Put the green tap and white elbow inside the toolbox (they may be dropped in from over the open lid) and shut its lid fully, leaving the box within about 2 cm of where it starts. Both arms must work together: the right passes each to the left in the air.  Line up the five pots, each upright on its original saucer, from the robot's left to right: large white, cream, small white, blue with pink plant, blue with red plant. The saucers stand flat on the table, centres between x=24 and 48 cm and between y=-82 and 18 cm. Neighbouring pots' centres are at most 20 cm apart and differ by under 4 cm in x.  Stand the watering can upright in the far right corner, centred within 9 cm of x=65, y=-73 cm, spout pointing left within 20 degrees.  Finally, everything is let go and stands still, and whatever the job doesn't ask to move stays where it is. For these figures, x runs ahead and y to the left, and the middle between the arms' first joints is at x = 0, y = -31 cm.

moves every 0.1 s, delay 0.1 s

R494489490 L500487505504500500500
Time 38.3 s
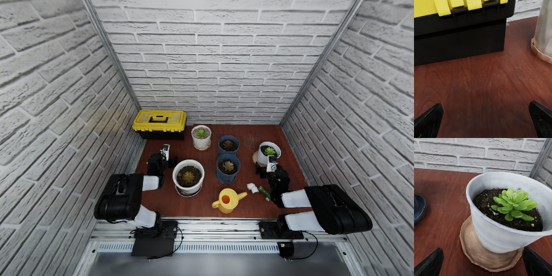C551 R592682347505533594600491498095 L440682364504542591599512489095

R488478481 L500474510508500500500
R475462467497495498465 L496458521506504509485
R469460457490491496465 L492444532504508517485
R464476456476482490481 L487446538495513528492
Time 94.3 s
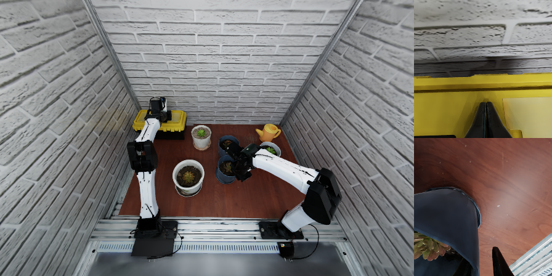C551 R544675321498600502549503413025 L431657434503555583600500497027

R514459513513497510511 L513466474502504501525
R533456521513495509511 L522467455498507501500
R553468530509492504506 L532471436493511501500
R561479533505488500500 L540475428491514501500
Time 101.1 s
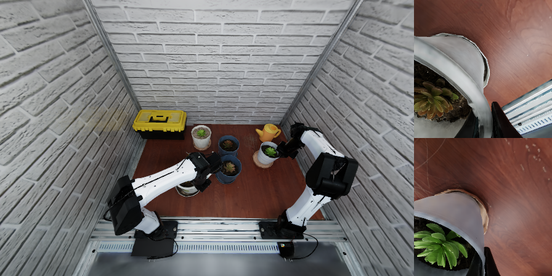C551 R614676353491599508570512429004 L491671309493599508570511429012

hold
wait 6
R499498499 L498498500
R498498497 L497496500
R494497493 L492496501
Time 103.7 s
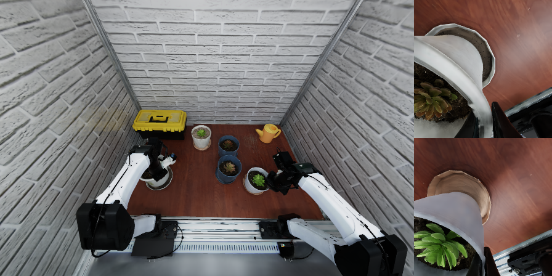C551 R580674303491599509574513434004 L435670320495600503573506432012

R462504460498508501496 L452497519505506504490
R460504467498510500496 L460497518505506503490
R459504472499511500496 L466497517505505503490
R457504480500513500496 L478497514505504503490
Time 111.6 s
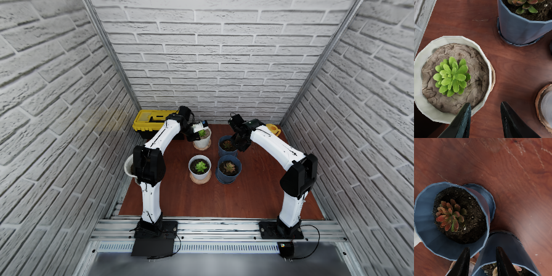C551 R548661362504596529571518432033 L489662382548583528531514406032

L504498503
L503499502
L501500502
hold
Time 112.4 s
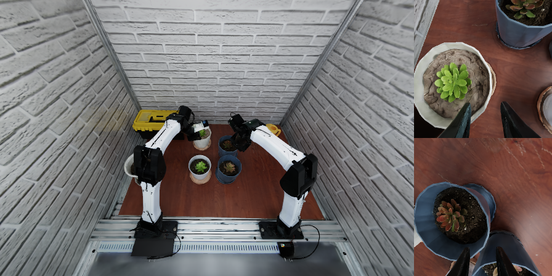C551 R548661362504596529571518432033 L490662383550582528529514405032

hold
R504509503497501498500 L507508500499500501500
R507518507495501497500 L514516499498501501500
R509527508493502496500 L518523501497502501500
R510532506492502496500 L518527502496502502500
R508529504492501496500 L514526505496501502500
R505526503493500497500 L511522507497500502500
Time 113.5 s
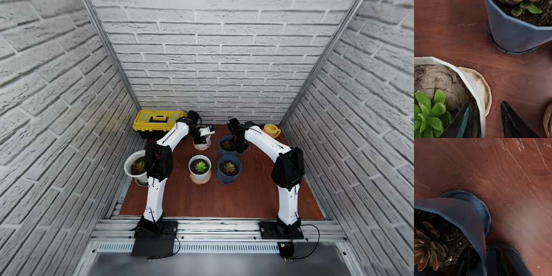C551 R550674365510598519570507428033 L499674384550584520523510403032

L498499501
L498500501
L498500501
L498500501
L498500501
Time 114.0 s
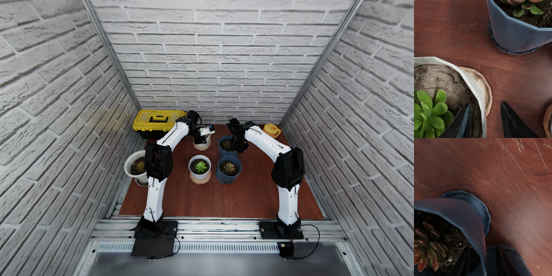C551 R551674365510598519570507429033 L499674384549585521524510403032

hold
R500500499499500500467 L499499500500500500468
R500500499499500500467 L500499500500500500467
R500500499499500500487 L500499500500500500488
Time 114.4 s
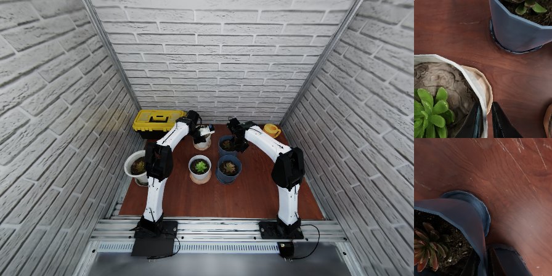C551 R551675365510598518570506429004 L499674384549585521525509404005

hold
hold
hold
hold
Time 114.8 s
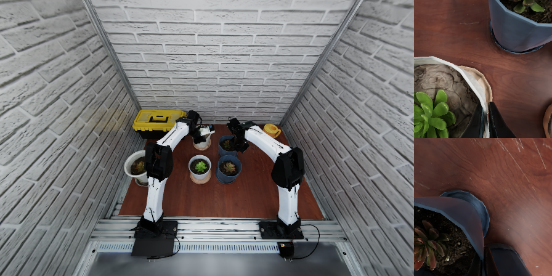C551 R551675365510598518570506429004 L499674384549585521525509404005

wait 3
R502498501 L498498498
R503497501 L497497496
R509497501 L494497491
R515497501 L491497485
R525497498 L485498474
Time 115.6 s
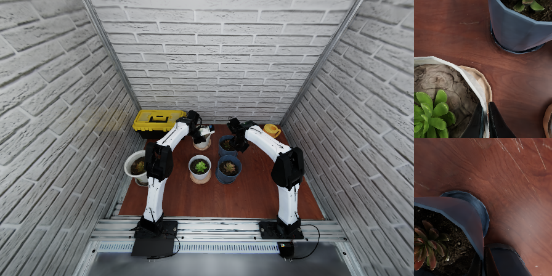C551 R551674365509598517570506429004 L498674384549584522525510404005

R535497495 L480498464
R547497488 L471498455
R553497483 L464498452
R552497474 L458498453
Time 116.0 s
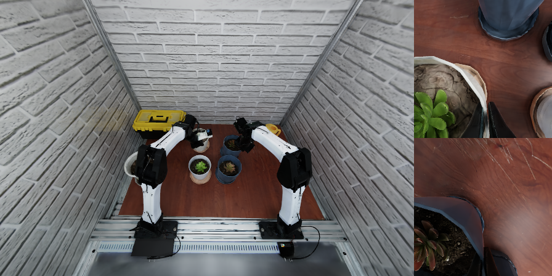C551 R563675364508598518569507428004 L492674372549585521524510404005

R549497468501498497497 L455498456
R542497462501497498497 L453498460
R537497458501497498497 L453498462
R532497455501497499497 L454498460
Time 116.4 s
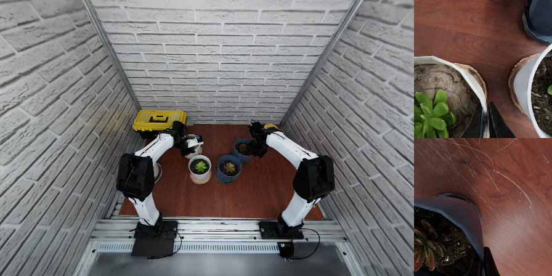C551 R579675352510598518568506427004 L476674359548585521527508404005

R529497453501497499497 L456498457
R522497450501497500497 L462498451500503500496
R517497448501497500497 L468498447500504500496
R510497450501497500497 L477498442500504500496
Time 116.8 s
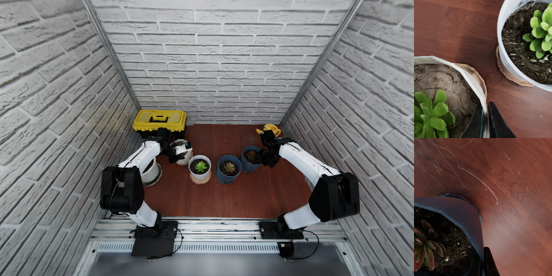C551 R587675338511598517568505427004 L463674348547585521528508404005

R505497454 L483498439501505499496
R501497463 L489498440501505499496
R499497470 L493498444501504499496
R498497482 L498497455501504498496
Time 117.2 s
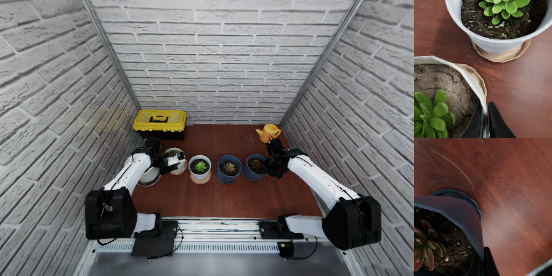C551 R589674325512598515569503428004 L457674330546586520527507404005

R497497491503499501497 L500497463502504498496
R497498500503499501497 L502497477502504498496
R497499505503499501497 L503497488503503498496
R497500506503499501497 L504498498504503498496
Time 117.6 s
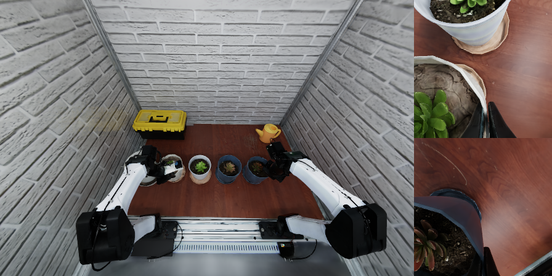C551 R589674323512598515569503428004 L456674322546587518526506404005

R497500508503499501497 L504499503504503498496
R497500508504499501497 L504500504504503498496
R497500507504499501497 L504500506504503498496
R497500507504499501497 L503500506504502498496
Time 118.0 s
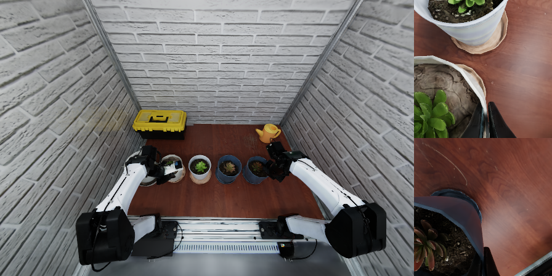C551 R589674323512598515569503428004 L456674322546587518526506404005

R497500507504499501497 L503500506504502497496
R497500507504499501497 L503500506504502498496
R497500506503499501497 L503500506504502498496
R498500504503499501497 L504500505504502498496
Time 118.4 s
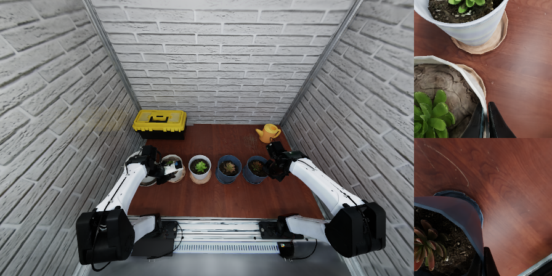C551 R589675324511598517569504428004 L456674322547587518526506404005

R498499502 L503500506504502498496
L503500505504502498496
L502500504504502498496
L502500503503502498496
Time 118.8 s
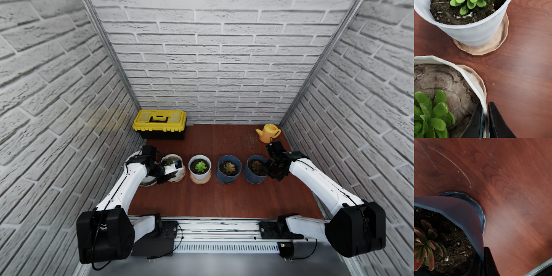C551 R589675325511598517569505428004 L457674322547586518526506404005

L502500503503502499496
L502500502502501499496
L502500502
hold
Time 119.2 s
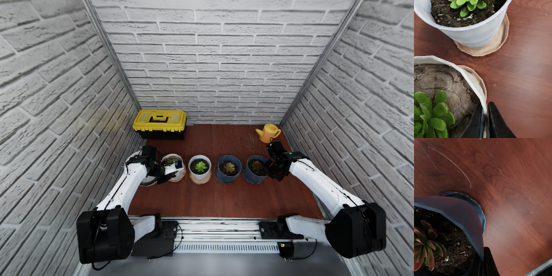C551 R589675325511598518569505428004 L457674323548586519525508403005

hold
hold
hold
R501499500500500500523 L500499499500500500521
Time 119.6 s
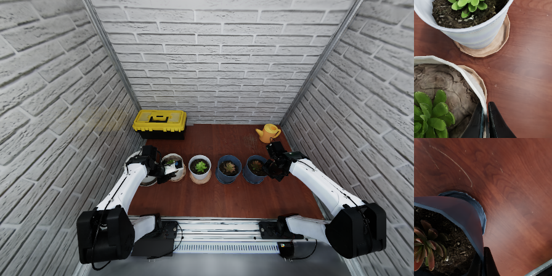C551 R588675325510598518570506429004 L457674323548585520525508403005

R501499500500500500523 L500499499500500500521
R501500498499500499517 L500500496498499500516
R502503496496500499500 L499503489494498500500
R502504495496500499500 L499503488493498500500
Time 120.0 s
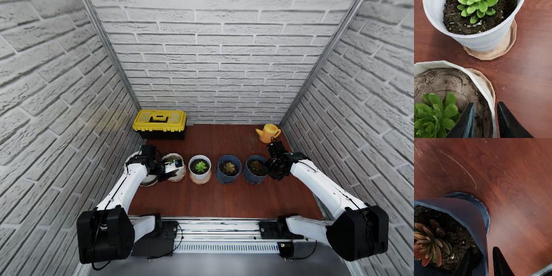C551 R588673326509597521570509429025 L457673326549584524523514404025

R502504495496500499500 L499503488493498500500
R501493494502499500500 L494493488500496501500
R499481493508499501500 L488483489508493502500
R498464493511499502500 L484466490511492503500
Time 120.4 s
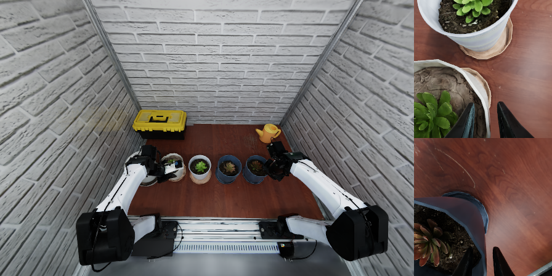C551 R588672325509597523570510429025 L456671324548583527525516404025

R497452492511498502500 L483456492509493503500
R498450493500500500500 L488454495498499501500
R499452494491501498500 L492452498490503499500
R501465492486502497534 L497461496486506498535
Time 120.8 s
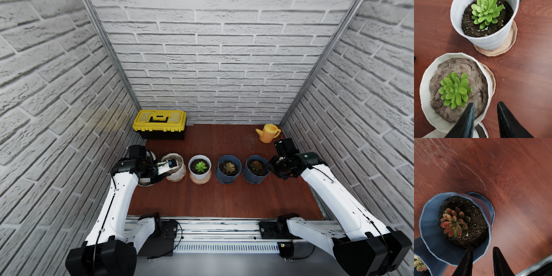C551 R587654326507594532571518432025 L452655323545582534529523407025

R503478486483502496534 L501472491485507498535
R504492482486502497518 L502486486488505498518
R504498485491502498500 L502493488492503499500
R503502488494502498500 L502499491495502499500
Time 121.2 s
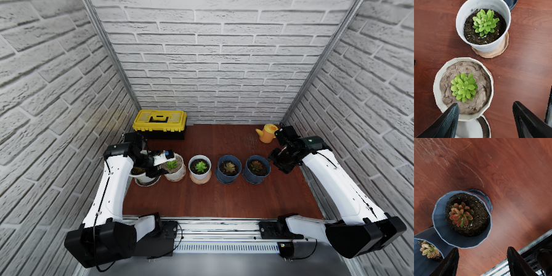C551 R587648325509597521571509430059 L452649322548585523525512404059

R502501492497502499500 L501499496497501499500
R502501496
R502500498 L500498501
R501500498 L499498502
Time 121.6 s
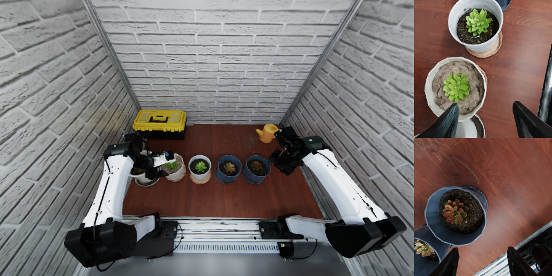C551 R587649323509598518570507429059 L452649321549585520525509403059

L499498502
hold
hold
hold
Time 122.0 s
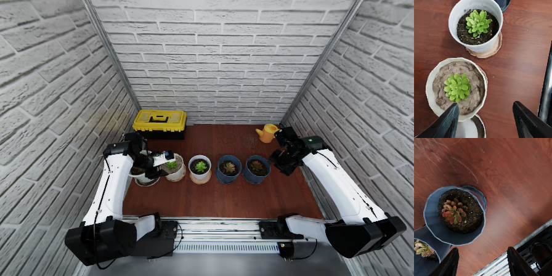C551 R587649323510598518570506429059 L452649321549585520524509403059

hold
hold
hold
hold
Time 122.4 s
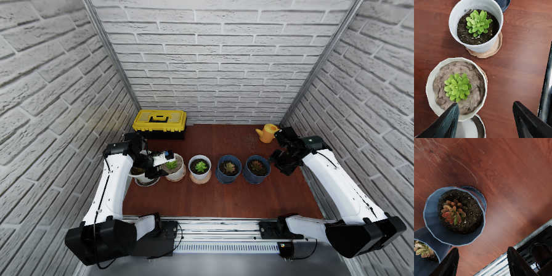C551 R587649323510598518570506429059 L452649321549585520524509403059

hold
hold
hold
hold
